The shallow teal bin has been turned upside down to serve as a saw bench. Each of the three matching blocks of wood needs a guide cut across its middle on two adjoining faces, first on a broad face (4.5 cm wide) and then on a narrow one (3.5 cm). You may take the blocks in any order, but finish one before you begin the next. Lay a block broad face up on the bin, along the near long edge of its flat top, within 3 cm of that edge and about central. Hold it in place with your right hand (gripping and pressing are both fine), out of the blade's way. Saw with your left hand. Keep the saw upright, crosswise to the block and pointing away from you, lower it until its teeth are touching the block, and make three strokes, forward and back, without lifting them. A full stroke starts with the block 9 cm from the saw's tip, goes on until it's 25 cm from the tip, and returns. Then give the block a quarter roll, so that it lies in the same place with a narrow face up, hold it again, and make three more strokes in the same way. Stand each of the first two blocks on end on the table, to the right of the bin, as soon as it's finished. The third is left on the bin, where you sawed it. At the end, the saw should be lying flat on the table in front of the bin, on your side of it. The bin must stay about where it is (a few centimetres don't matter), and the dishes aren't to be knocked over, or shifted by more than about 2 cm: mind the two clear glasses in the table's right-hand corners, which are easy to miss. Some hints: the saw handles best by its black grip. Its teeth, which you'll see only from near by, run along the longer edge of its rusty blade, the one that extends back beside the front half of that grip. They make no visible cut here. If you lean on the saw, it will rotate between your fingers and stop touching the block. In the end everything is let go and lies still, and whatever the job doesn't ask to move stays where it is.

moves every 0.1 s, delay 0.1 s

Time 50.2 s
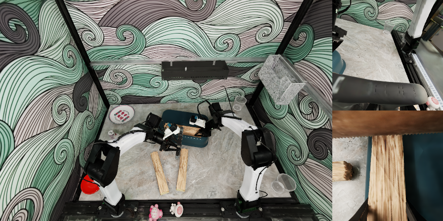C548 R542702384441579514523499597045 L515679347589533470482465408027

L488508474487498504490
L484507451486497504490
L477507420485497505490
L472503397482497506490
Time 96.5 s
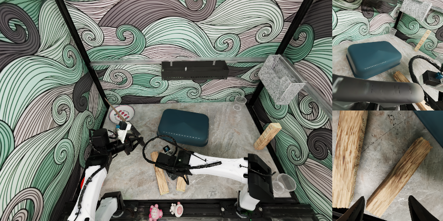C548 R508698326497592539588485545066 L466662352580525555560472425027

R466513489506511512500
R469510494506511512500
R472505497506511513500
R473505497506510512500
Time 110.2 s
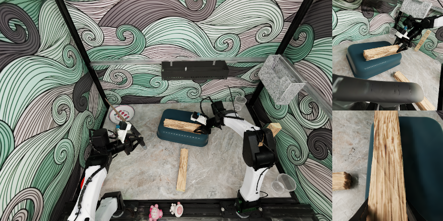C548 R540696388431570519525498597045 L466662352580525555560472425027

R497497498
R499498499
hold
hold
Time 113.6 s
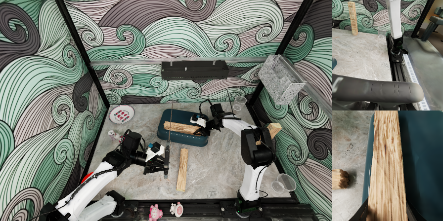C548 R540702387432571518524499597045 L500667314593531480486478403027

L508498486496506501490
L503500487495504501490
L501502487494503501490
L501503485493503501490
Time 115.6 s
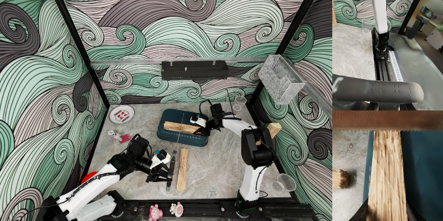C548 R540702387432571518524499597045 L503670305590531468479467408027

hold
hold
hold
L501515501
L502528501502499500490
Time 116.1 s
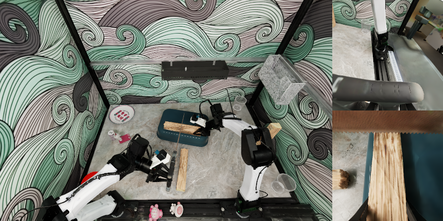C548 R540702387432571518524499597045 L503670305590530468478467408027

L500531498497499503490
L498525496493499506490
L501513508493499506490
L503512518493500506490
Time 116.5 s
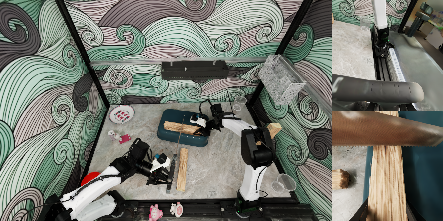C548 R540702387432571518525499597045 L502676304589530467478467408027

L509511545492500506490
L513507566490498506490
L516508586489497508490
L515510591490496508490
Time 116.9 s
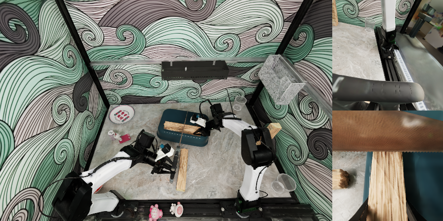C548 R541702387432571518525499597045 L508677320589530466476467409027

L512510581491497508490
L508510569491497508490
R499499499 L502509539492498507490
R499499499 L497510517492498507490
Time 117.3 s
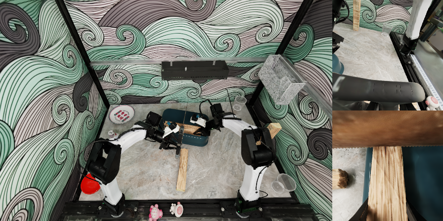C548 R541702388433572519525498597045 L516677351590530468479466408027

R498499499 L488510480492498507490
R498499499 L484508457491497506490
R499499499 L477507426490497507490
R499499499 L472504405487496508490
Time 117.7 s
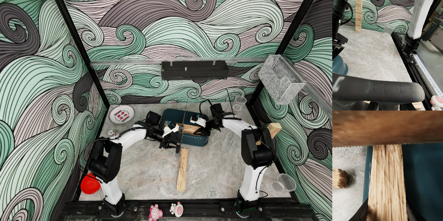C548 R541702388433572519525499597045 L513678346590530469479469407027

L474504399487497508490
R499499499 L476505405488498507490
L482506432492497506490
L487507454494497506490
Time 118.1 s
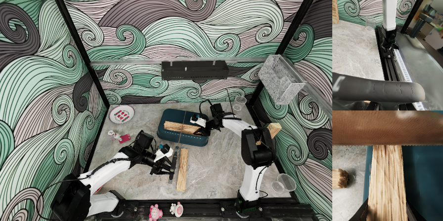C548 R541702387433572518525499597045 L504677312589530465477465409027

L496508491495496506490
L502510517496497505490
L510511550496497506490
L514508573495496506490
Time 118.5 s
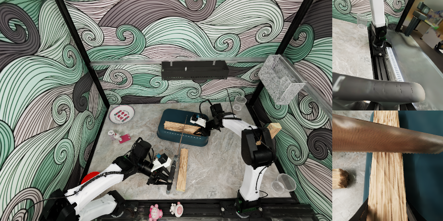C548 R541702387433572518525499597045 L503678306588530463475464410027

L517506590493495507490
L516508593493496507490
L513507581493498506490
L510507570494499506490
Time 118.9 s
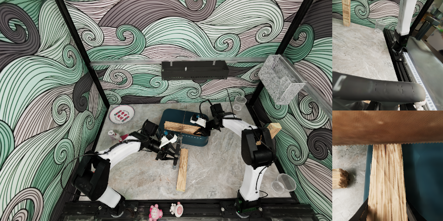C548 R541702387433572518525499597045 L512678337589531467479464409027

R498499500 L503507538494499506490
R498499500 L498507516493499506490
R498499500 L489507479493498506490
R498499500 L485505457492498505490
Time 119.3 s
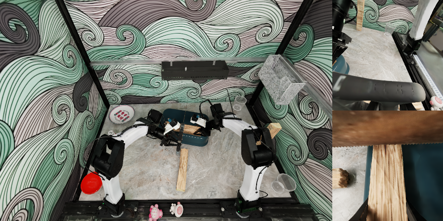C548 R541702387433572518525499597045 L516678351589531468479466408027

R498499500 L477505426491497505490
R498499501 L473502405488497507490
R498499501 L475502399488498507490
R499499502 L477502406490498506490
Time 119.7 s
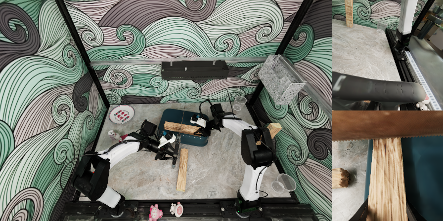C548 R541702387433572518525499597045 L507678324589531467479464409027

R499499502 L482505433493497505490
R499499502 L486506454495497505490
R499499502 L497506492496496505490
R499499502 L503508518498497505490
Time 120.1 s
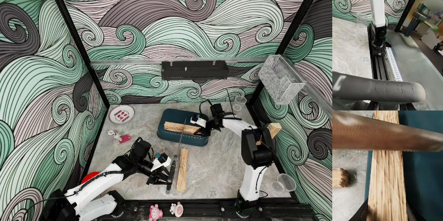C548 R541702387433572518524499597045 L502677303588530463475462411027

R499499502 L511509551498496505490
R499499502 L515507574496496505490
R499499502 L517506591495496506490
R499499502 L516507594494497506490
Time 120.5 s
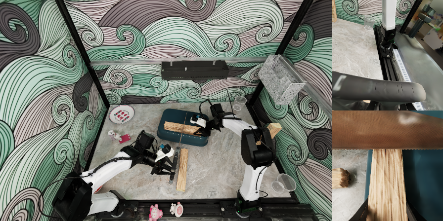C548 R541702387433572518525499597045 L507678319589531465477463410027

L513506581494498506490
L510507568494499506490
L503506537493499506490
L498507517493498505490
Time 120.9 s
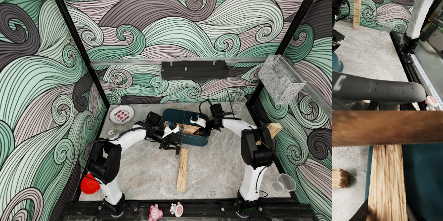C548 R541702387433572518525499597045 L515678349589531468480465409027

L489507480493498505490
L485505457492498505490
L477504426491497505490
L473501406488497507490
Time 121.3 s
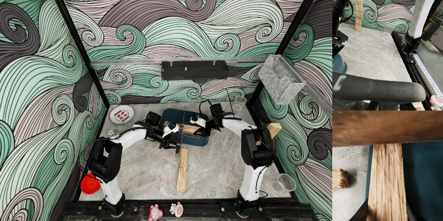C548 R541702387432572518524499597045 L513679346590531469480467408027

L475501400489498506490
L477503406490498506490
L482504433494497505490
L487505454495497505490
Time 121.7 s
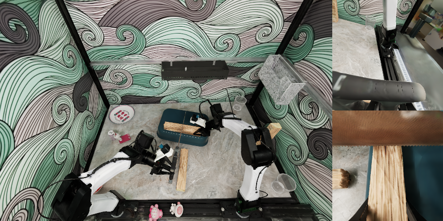C548 R540702387432572517524499597045 L504678312588531465477463410027

L496491484501496502490
L502478503507496499490
L504481510507496499490
L504485511506496500490
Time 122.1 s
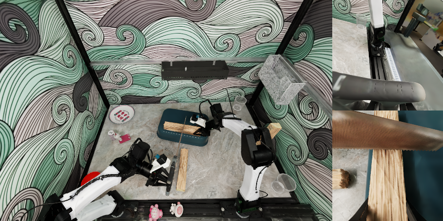C548 R540702387432571518524499597045 L502674303589529464476464410027

L503490509505496501490
L502494508504496501490
L502494508503496501490
L502494508503497501490
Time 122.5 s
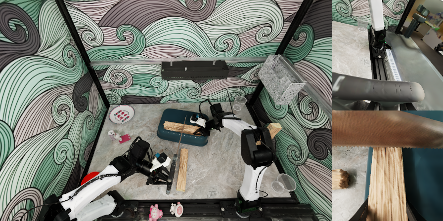C548 R540702387432571518524499597045 L502673303589530465476465409027

L502494507503497501490
L501495505503498500490
L500499503
hold
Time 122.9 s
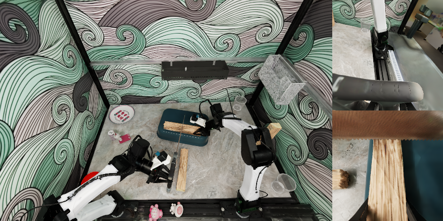C548 R540702387432571518524499597045 L503672305590531468478467408027

hold
hold
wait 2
L500486500506500499490
L500471500512500497490
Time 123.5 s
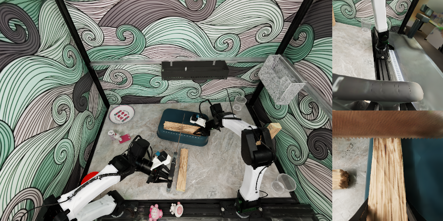C548 R540702387432571518524499597045 L503672305589531468479467408027

L500464501514500496490
R498484501502499504490 L497462512516496496490
R497468502504499509490 L493469523515491497490
R497454502508499512490 L493485521509491500490
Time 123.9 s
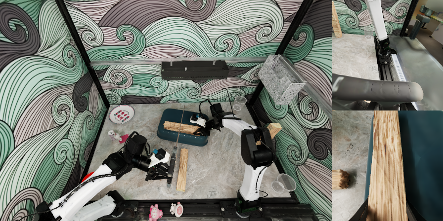C548 R540700388431570518524498597045 L502659307592531475479483404027

R499445501512499513490 L495497516504493502490
R505444503518500509490 L498503507501497502490
R508449504523501506490 L500502503
R511465503525502502490 L500500504
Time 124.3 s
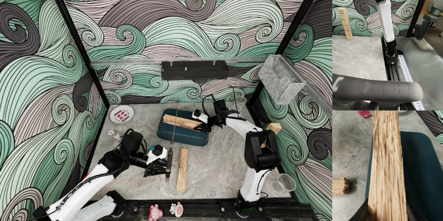C548 R540689390425562525525490596045 L501658310593532480485485402027

R513480503525502498490 L501499504
R516488505526503495490 L501499504
R518488507529505493490 L501499504
R521485508532507491490 L501499503
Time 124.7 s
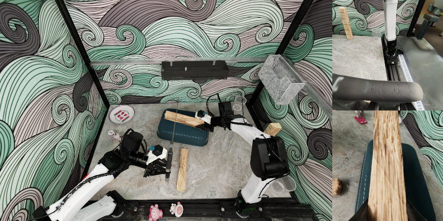C548 R543684389425554538525470592045 L501659310593533481485485402027

R523482510534508490490 L501499503
R524480513535508490490 L501498502
R525480514535509490490 L501498502
R525480514535509490490 L501498501
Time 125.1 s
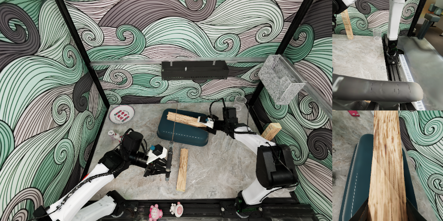C548 R547683388429548551526450583045 L501659311592533481486485402027

R525479513536510490490
R526478513537510490490
R526476513537511491490
R527475513537511491490
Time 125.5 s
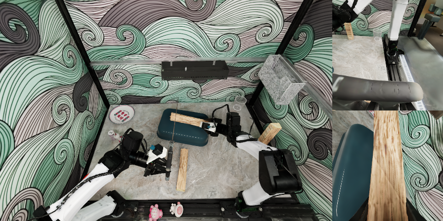C548 R552684388434539564524430567045 L501658311593533482486486402027

R527473512538512491490
R528472511539512491490
R528472511539512491490
R529477511538513491490
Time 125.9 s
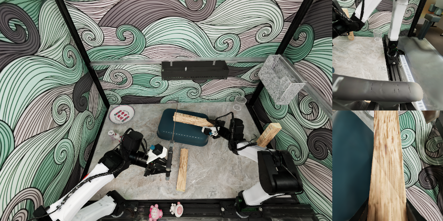C548 R556683389438525575521414546045 L501658311593533482485486402027

R530483510537514490490
R527492507531513491490
R525495506527513491490
R521497506521511492490
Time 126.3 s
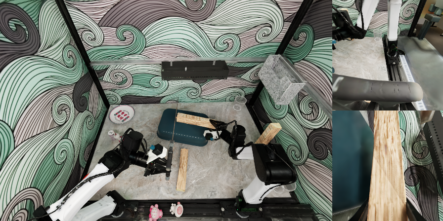C548 R561686390443511581515404524045 L501658311593533482485487402027

R519500505517511492490
R516503503512510493490
R514507502508509494490
R514503502506509496490
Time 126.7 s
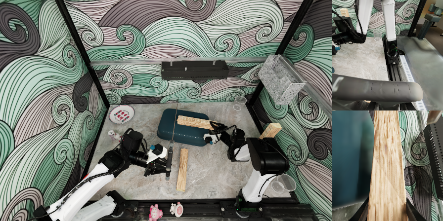C548 R563691391444508582509402516045 L501658311593533482485487402027

R514504501505509496490
R513504500504509497490
R513506500503509497490
R513503501503509497490
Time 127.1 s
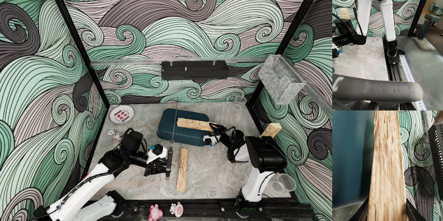C548 R563695390444510582506402517045 L501658311593533482485487402027

R513502501504509497490
R513502501503508498490
R512505500503508498490
R512505500502508498490
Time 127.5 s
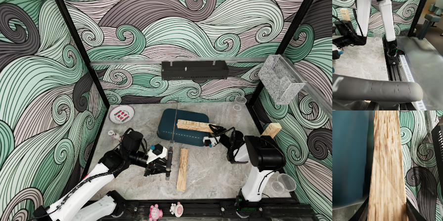C548 R563697390444512582505402518045 L501658311593533482485487402027

R512505499503508498490
R512501500503508498490
R512499501504508498490
R512499501503508498490
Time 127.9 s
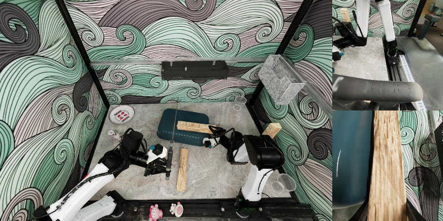C548 R563699389444514581504402519045 L501658311593533482485487402027

R512499501503508499490
R512499501503508499490
R512499501503508499490
R511499502502508499490
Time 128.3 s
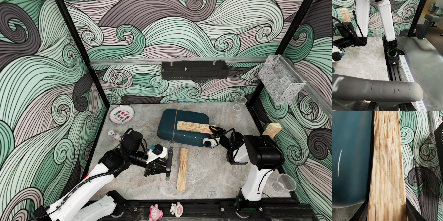C548 R563699389444513582504402518045 L501658311593533482485487402027

R510498503502507499490
R508498504501505499490
R506499503501504500490
R503499502
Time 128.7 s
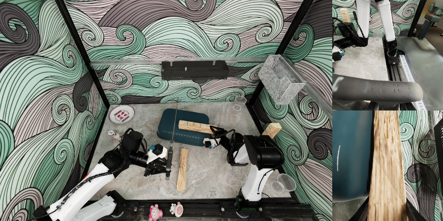C548 R565699389448512584504401517045 L501658311593533482486486402027

hold
hold
hold
R498499499
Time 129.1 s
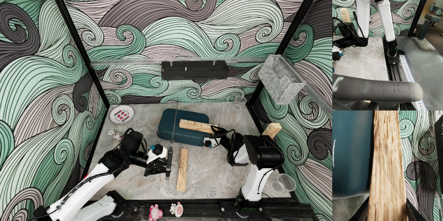C548 R566699390450512586504401516045 L501658311593533482486486402027

R498499499
R498499499
R498499499
R498499499
hold
R499499500500499500537
R499499500500499500537
R499500500500499500532
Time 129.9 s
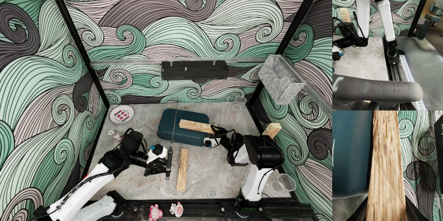C548 R566698390450511586504401515064 L501658311593533482486486402027

R499504499
R499506499497500500500
R500507499496500500500
R500507499496500500500
R507508490496500500500
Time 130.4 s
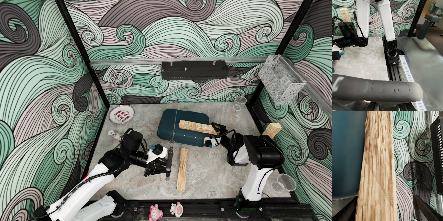C548 R566697390450510586504401513081 L501658311593533482486486402027

R513508481495500500500
R518510475489499502500
R518510475484498503500
R512511480479497505500
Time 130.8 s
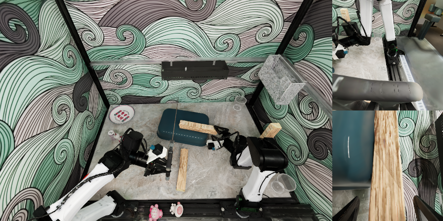C548 R570699385450515586506402520081 L501658311593533482486486402027

R506518482473497506500
R503522484469497507500
R503520487467498507500
R504512490467499508500
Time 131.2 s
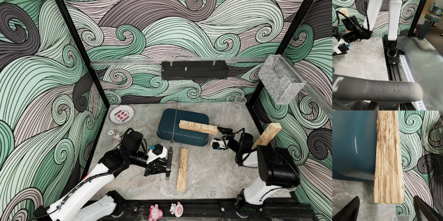C548 R574699381448528581510408538081 L501658311593533482486486402027

R503509489467499508500
R500505489466499508500
R497503488465499509500
R494499488465499509500
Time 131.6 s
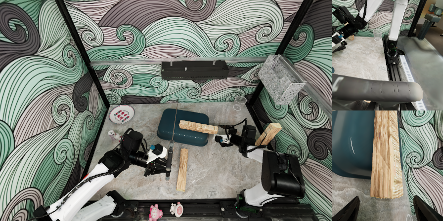C548 R576697383447544572515421560081 L501658311593533482486486402027

R492496487465499510500
R490496487465498510500
R489499486463498510500
R488504485462498511500
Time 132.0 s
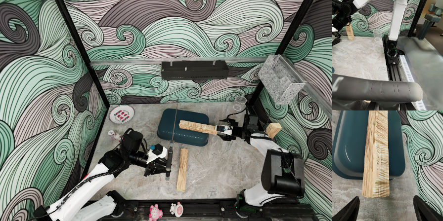C548 R576690385444557561520438576081 L501658311593533482486486402027

R486505483462498511500
R484504483462498511500
R483503483463498511500
R484504484468498510500
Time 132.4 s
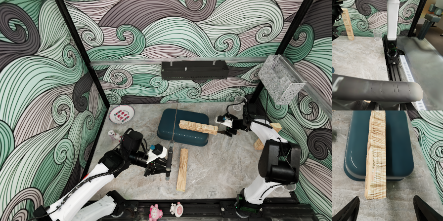C548 R575688387441568544524463590081 L501658311593533482486486402027

R485505484473498509500
R487505485477498508500
R487503489480498508500
R488501491482498508500
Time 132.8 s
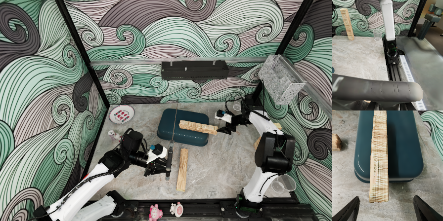C548 R574687388437572530526484595081 L501658311593533482486486402027

R488500493483498508500
R488501490486498507500
R488502488488497506500
R489504486490497505500
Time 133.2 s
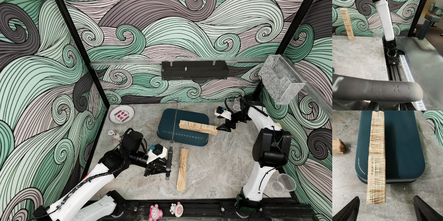C548 R574687389436572525527491596081 L501658311593533482486486402027

R489503488492497505500
R490503489493498505500
R490503490493498505500
R492503491494498504500
